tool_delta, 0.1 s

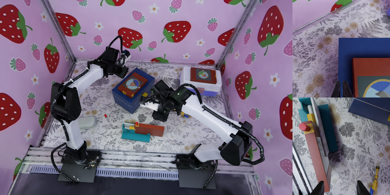R 61 713 377, -28 94 20, 34 -9 93, 45. L -115 716 672, 41 73 55, 80 0 -60, 4. Camera 911, 1 83 56, 100 -1 0

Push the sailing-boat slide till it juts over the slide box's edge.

R506471511511494487499 L500500500500500500499
